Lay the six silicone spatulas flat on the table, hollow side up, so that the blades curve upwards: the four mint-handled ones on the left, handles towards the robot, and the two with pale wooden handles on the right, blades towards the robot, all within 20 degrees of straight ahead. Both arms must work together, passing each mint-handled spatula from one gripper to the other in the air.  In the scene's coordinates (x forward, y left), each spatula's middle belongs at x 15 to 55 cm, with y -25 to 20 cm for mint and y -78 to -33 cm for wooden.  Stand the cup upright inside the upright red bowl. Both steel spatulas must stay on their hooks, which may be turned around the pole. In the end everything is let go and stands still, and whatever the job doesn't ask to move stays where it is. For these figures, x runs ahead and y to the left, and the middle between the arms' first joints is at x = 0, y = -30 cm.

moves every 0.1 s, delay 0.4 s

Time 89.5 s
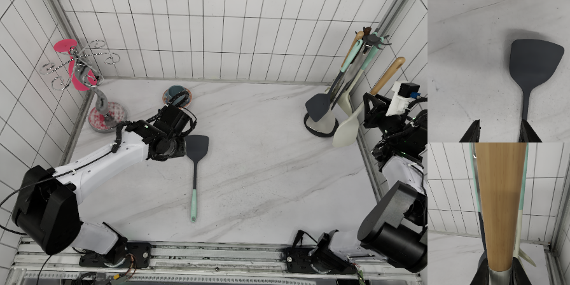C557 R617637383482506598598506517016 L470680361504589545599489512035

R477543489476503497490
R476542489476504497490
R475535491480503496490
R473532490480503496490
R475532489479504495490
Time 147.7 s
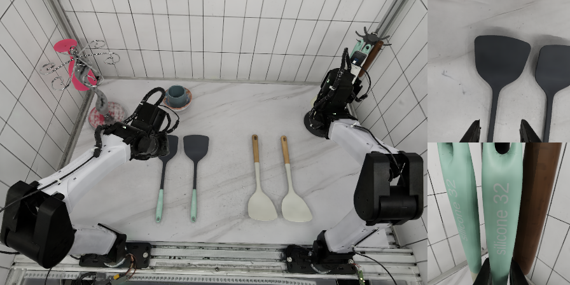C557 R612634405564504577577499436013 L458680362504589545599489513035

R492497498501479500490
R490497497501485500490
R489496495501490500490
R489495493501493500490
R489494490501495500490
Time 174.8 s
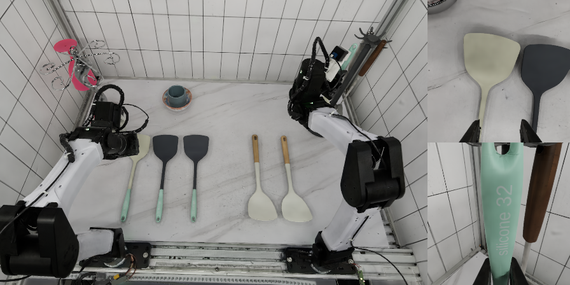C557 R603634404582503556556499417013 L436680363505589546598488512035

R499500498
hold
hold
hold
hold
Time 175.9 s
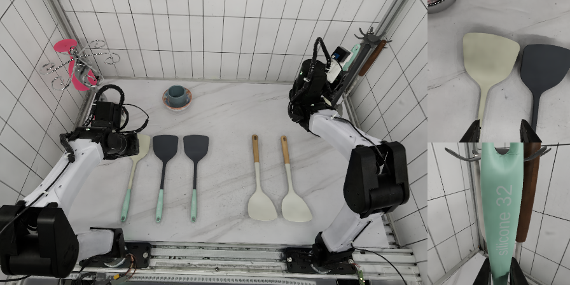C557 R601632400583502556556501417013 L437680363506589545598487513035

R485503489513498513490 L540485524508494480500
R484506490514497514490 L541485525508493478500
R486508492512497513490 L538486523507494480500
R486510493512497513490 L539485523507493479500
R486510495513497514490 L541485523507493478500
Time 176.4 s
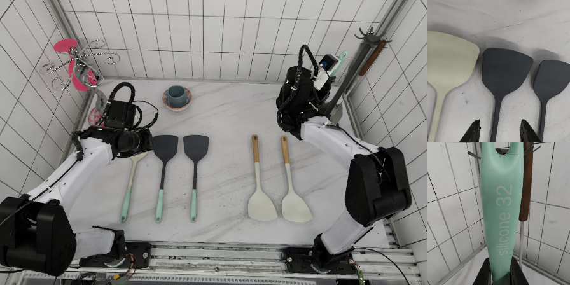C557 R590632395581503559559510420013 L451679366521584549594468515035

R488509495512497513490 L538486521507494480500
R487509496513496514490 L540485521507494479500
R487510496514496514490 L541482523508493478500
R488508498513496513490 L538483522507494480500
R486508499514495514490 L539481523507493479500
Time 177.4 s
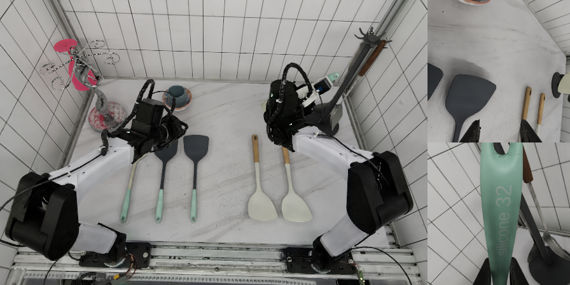C557 R579639392573506568557549434013 L481673377547564561569430520035

R485508501514495516490 L536474524509492478500
R484508501515495517490 L538471526509491477500
R485509502513495515490 L535471525509492479500
R484511502513494515490 L538466526510491477500
R484513502513494516490 L539461527511491475500
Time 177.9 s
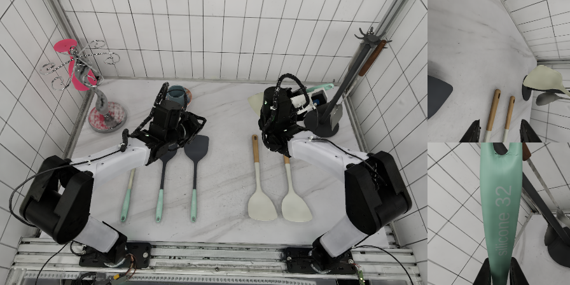C557 R573643391569506572551567446013 L496670381556551565551417521035

R484513503512494515490 L536461525511491477500
R483514504512494516490 L537463524511492476500
R482515504512494516490 L536463525511491475500
R483516504511495514490 L533465523510492476500
R484516504510495513490 L531466521509492478500
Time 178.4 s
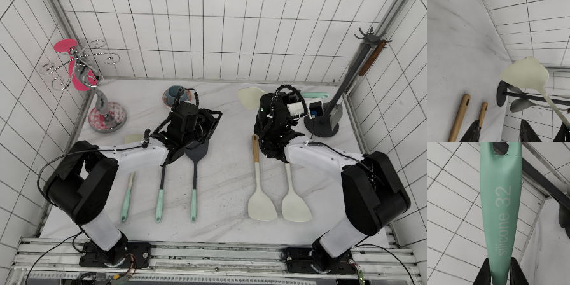C557 R568645391564505577541582461013 L511668387560536571532407521035

R486514504509495512490 L526467518509493479500
R487512504508496512490 L523467517509493481500
R488511504507496510490 L519472514508494483500
R489511504506496508490 L515476512506495485500
R491511504504497506490 L511478510506496487500
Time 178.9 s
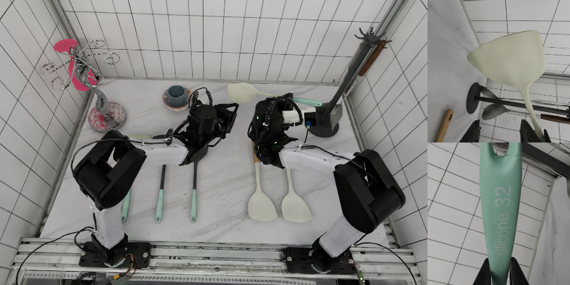C557 R563648391559504581528592475013 L525663392561520577510402517035

R491512504504497506490 L507481507505497490500
R489512504504496507490 L504483505504497493500
R488513504505496508490 L503484504504498494500
R487514504505495508490 L503485504504498494500
R487514504506495508490 L504485504504498495500
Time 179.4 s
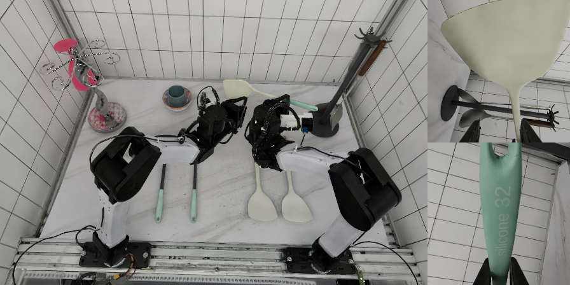C557 R560650391557502582519597484013 L531659396560509580497401513035

R490512503504496506490 L504486504504498495500
R492510504503497504490 L503489503503499496500
R494507504501498503490 L502494502502500497500
R495508504
R495508504
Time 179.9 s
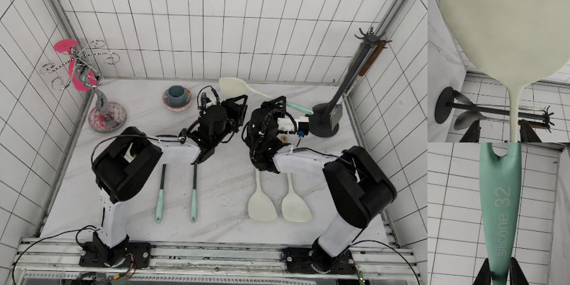C557 R558652391554501584511599491013 L531657396558506581494401511035

R495508504
R495508504
R496505503
R497502502
hold
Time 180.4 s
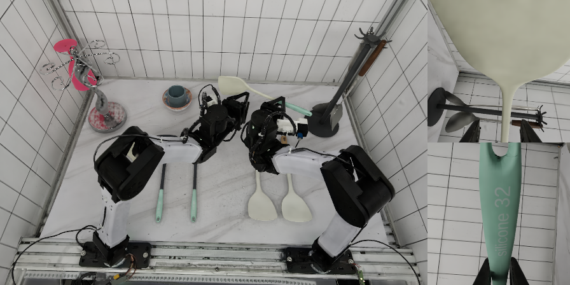C557 R557652391554501584508600494013 L532655397558502581490401509035

R500498501
R500498501
R500498501
hold
hold
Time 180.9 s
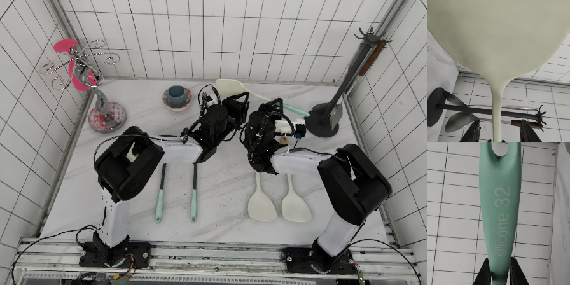C557 R556654391553502585508599493013 L532655397558502581490401509035

hold
hold
L504500505501499503500
L508500509502498505500
L508501509502498505500
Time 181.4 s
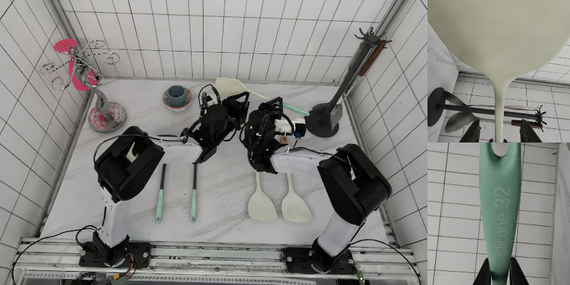C557 R556654392552502585508599493013 L532655397558502581490401509035

L507506509500498506492
L506509508499498505492
L506509508499499505500
L505509507499499504500
L505509507498499504500
L505508508498499504500
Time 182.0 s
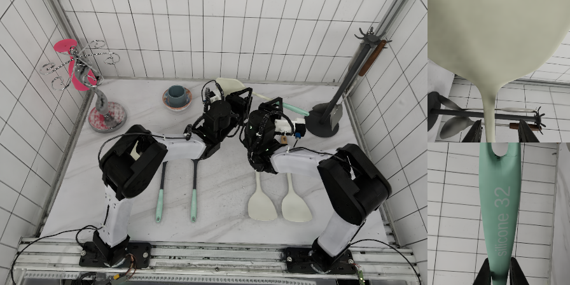C557 R556654392552502585508599493013 L535653400557500582491401506030

R498499499 L504508508499499504500
R495499499 L502508506499499504500
R494499499500497500490 L501508504499499503500
R494499499500497500490 L500507503499499503500
R494499500500497500490 L500507503499499503500
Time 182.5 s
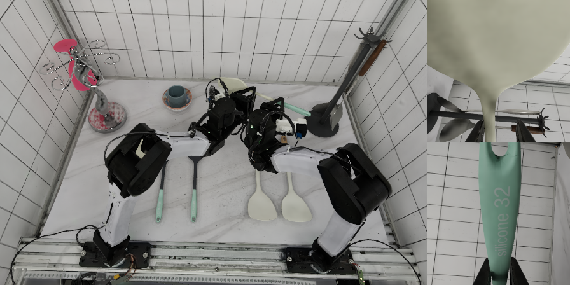C557 R557654392555502584508599493013 L538653402558500582492401506028

R494499500500497500490 L499507503499499503500
R494499500500497500490 L499507502499499503500
R495499500500497500490 L499507502499499503500
R496499500 L500506501
R498499500 L500504501
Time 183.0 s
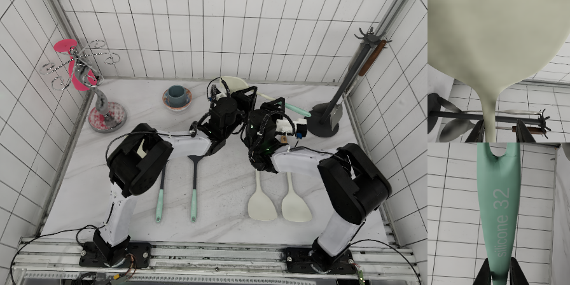C557 R558654392555502583508599493013 L539653403558501582492401506028

R509499500
R516499499501506500490 L499496499
R516499499501506500490 L499496499
R514499498501506500490 L499496499
R510499498501505500490 L499496499
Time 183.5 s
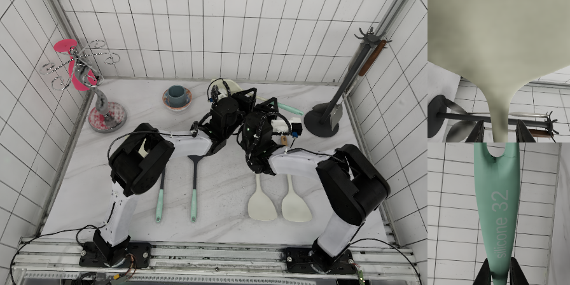C557 R551654392547502588509599493013 L539656403557504582495400508028

R505499498501503500490 L499496499
R503499499 L499497499
R501500499 L499497499
L499497500
L499497500
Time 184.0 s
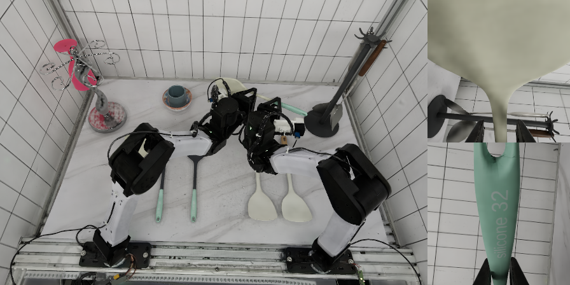C557 R555654392551501586509599493013 L539656403557504582495400508028

L499497499
L499497499
L499497500
L499497500
L499497499
L499497499
L499497500500500499472
L499497500500500499472
L499498499500500500487
L499498500500500500487
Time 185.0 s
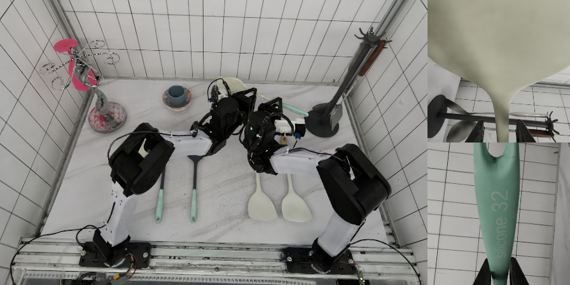C557 R555654392552501586509599494013 L539656403557504582495400508028

L499498499500500500487
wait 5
R501501500499500500522
R501501500499500500522
R501501500499500500518
hold
R500502501
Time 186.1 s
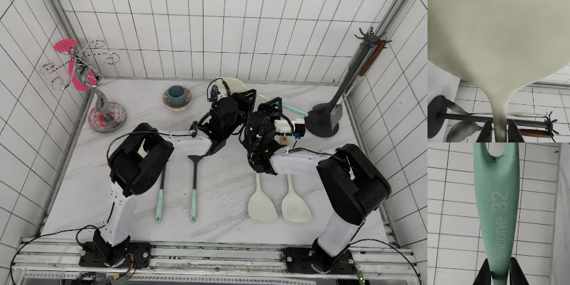C557 R555654392551501586509599494014 L539656403557504582496400508014

R500502501
R494501488
R488500476
R497500467497496494500
R506501465494491488500
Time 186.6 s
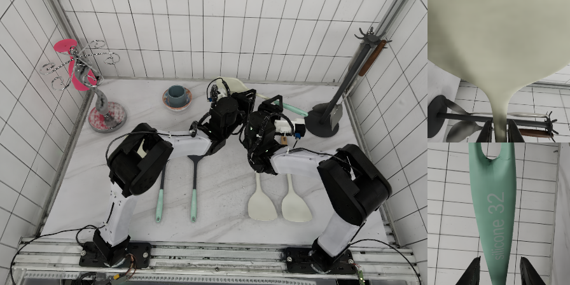C557 R555654391551501586508599494034 L538655403557504582496400508014

R516502474493490485500 L491504512498499503490
R513499485494489485500 L481508522495498508490
R507500494494488485500 L472511531492497512490
R507504498493487484500 L466512527491498515490
R507505500492486483500 L465513518490501517490
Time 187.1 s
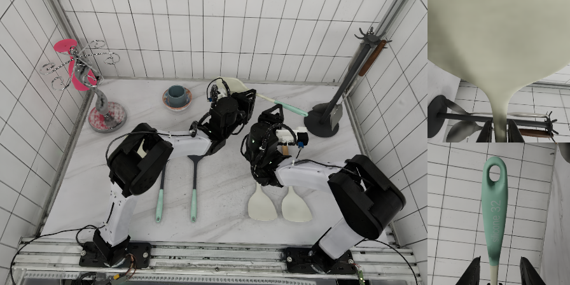C557 R555654381547502588514598490034 L538655403557504582496400508014

R506505502492487484500 L471514507490503517490
R505506505492486484500 L471513497491506517490
R505508508491486484500 L469514489491508517490
R507511509491486483500 L466517484491509517490
R507511510491486483505 L463521480490509517490
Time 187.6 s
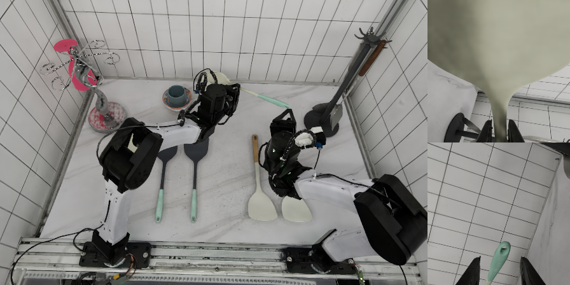C557 R562654377537502593531594486034 L525661414550519584508402518014

R506512510491485483505 L464523478490510516490
R507511511491485483500 L465524475489511516490
R501509508494488487500 L477519480492509512490
R501509508494488487500 L477517478492509512490
R502509510494487487500 L475518476492510512490
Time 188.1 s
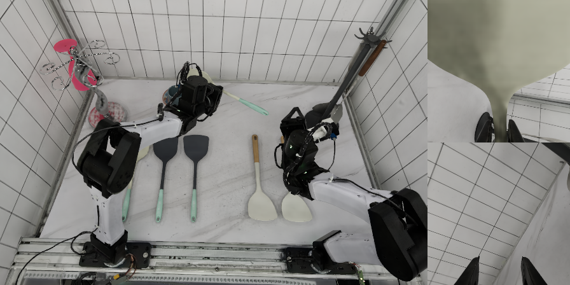C557 R569655380526507596547586481037 L509664412550536579525407526014

R509509512493487485500 L468521472491511513490
R505505509495489488500 L474516479493508511490
R502503510496488488500 L474516478493509511490
R502500513496487488500 L474518475492510511490
R508498516496487486500 L468521471490511513490
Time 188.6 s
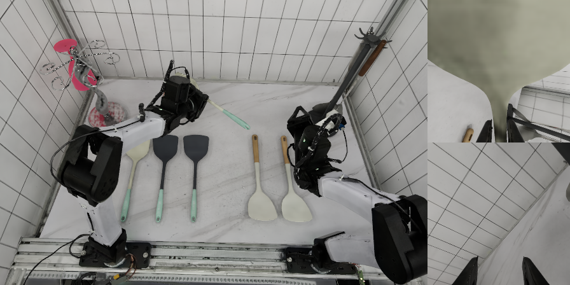C557 R575658383516513598561577480038 L497668406550549571540414531014

R505498513498489489500 L474517477491509510490
R496501509499491492500 L474517476491509510490
R491502505499493495500 L474519472491511511490
R492500505500495497500 L468521468489512512490
R494499505501497498500 L474517474491509509490
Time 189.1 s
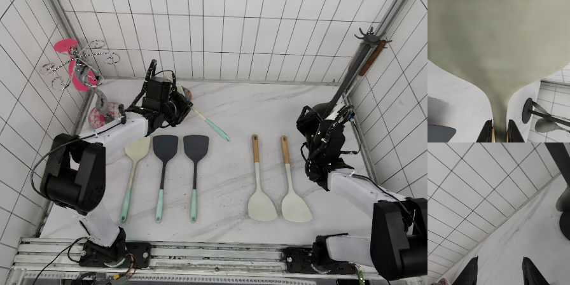C557 R582659386509519598572567480038 L483671400548559565551421534014

R495497505501498498500 L475518473491510509490
R497496505 L475519470490511510490
R498493504 L469521466489512511490
R499495502 L475517472490510509490
R499497501 L476518470490511509490
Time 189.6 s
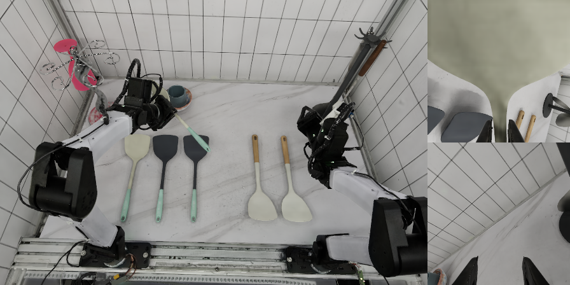C557 R581661387504522597576563483038 L470674394545568558562430535014

L475518468489512509490
L469518466488512510490
L475514472490510507490
L477513471490511508490
L476512470490512508490
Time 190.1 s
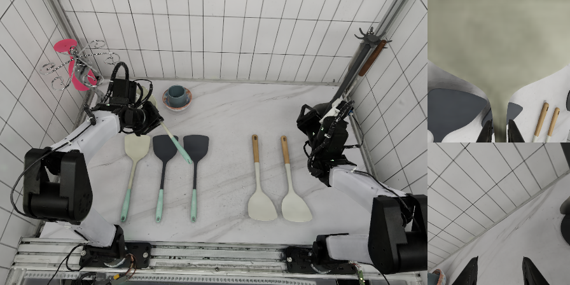C557 R581660388504521598577562484038 L458678387541577549572440534014

L470512468489512509490
L477508474491510507490
L477507474491511507490
L474509472491512509490
L466511469489512510490
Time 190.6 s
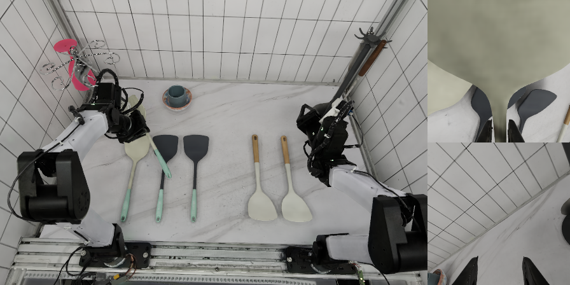C557 R581660388503521598577562484038 L445683379535585538581452533014

L473510474490509508490
L475511473489510509490
L474514472488512509490
L467516468487513511490
L474514474488510508490
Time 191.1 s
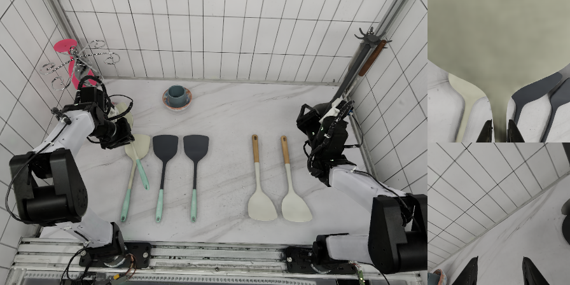C557 R581660388503521598577562484038 L432685372529591530588462528014

L475518473486511508490
L474521471485513509490
L472522470485513509490
L469526468484514511490
L473530468483515511490
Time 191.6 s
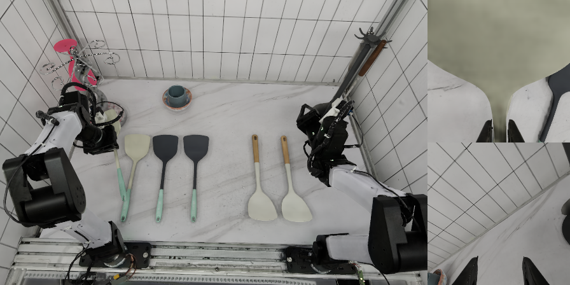C557 R581660388503521598577562484038 L420688366520595523594475521014

L479532469483514509490
L487535473484512506490
L493533479487510504490
L497531483489508502490
L499529485490506501490
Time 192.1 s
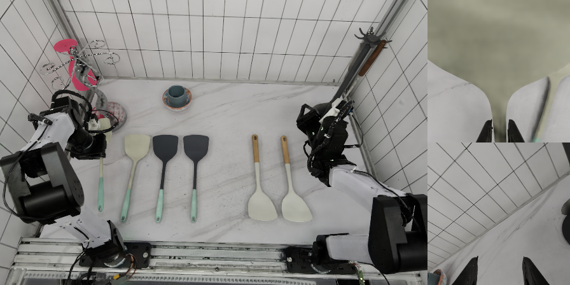C557 R581660388503521598577562484038 L408693360508599513599491510014

L500525486491504501490
L501523486491503500490
L502521486491503499490
L503520486491503499490
L503521485491503499490
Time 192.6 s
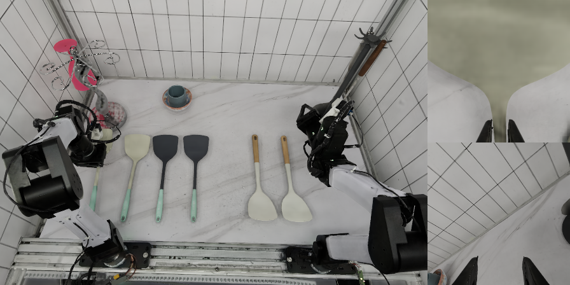C557 R581660388503521598577562484038 L404702357502600507600498502014

L504520484490503499490
L505518484490503498490
L505515485491502498490
L506513484491502497490
L506512484491502497490
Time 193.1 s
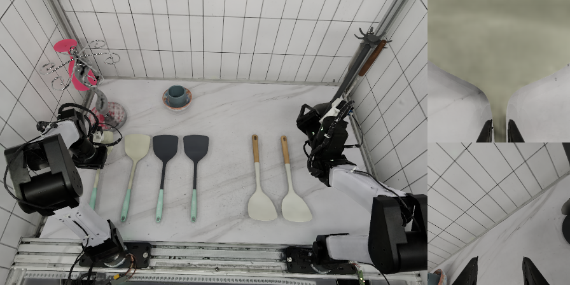C557 R581660388503521598576562484038 L403705357499600507600501500014

L507512484491502497490
L507512484491501497490
L506510485491501497490
L505506488493501498490
L503502492496501499490
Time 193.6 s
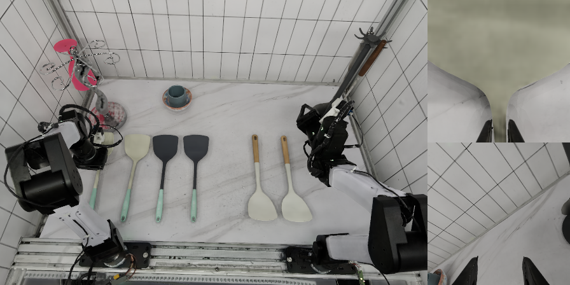C557 R581660388503521598576562484038 L403707357498600507600502498014

L502500495
L502500495
L502500495498500499523
L502500495498500499523
L501500496498499499519
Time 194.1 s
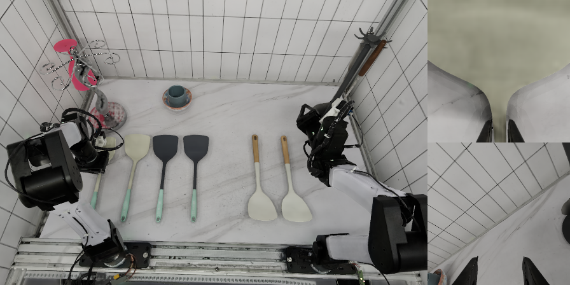C557 R581660388503521598576562484038 L403709354500600501600500498014

hold
L499500504
L499500505
L498500505
L498500505
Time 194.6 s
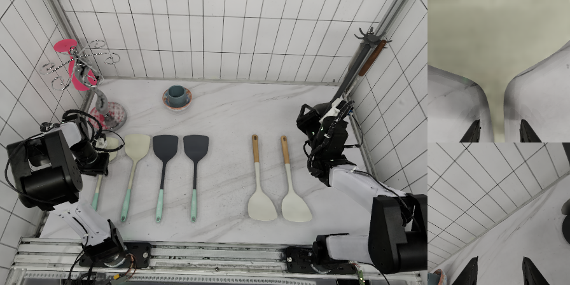C557 R581660388503521598576562484038 L404709352501600497600499497035

L498476505
L499453505
L499430504
L500418500
L503440493
L506468487497500499500
L508491484495500498500
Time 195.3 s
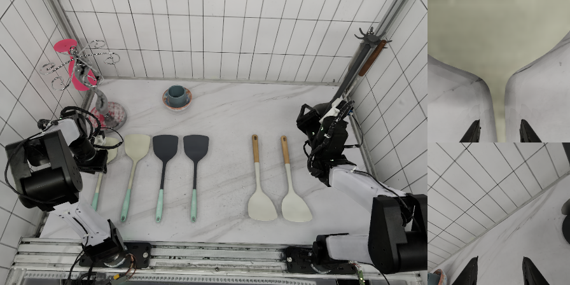C557 R581660388503521598576562484038 L403704354501600498600499497035

L505495488496500498500
L503495493
L502495495
L502495498
L501495500
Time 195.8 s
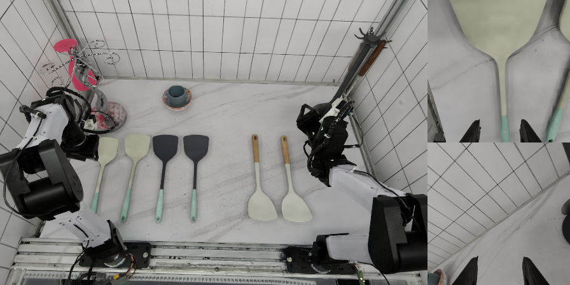C557 R581660388503521598576562484038 L403687355500600500600500497035

L500496501
L499496502
L499497502
L499498502
L499499502
